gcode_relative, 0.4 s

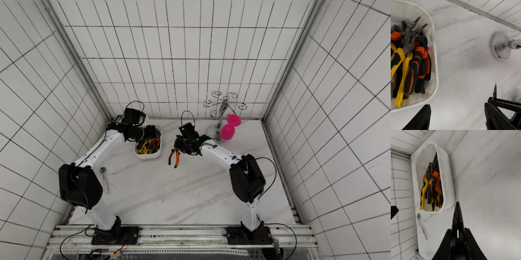R 400 41 152, 43 54 -73, -10 -77 -63, 17. L 430 165 202, 46 -40 -79, 1 -89 46, 64. Camera -116 -55 899, 65 0 -76, 0 -100 0

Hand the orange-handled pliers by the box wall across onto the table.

T1 G91 G1 X-5.8 Y2.4 Z-27.3 A-15.7 B2.7 C3.3 S0.3
T2 G91 G1 X26.9 Y30.3 Z-27.6 A15.7 B1.1 C1.9 S43.8
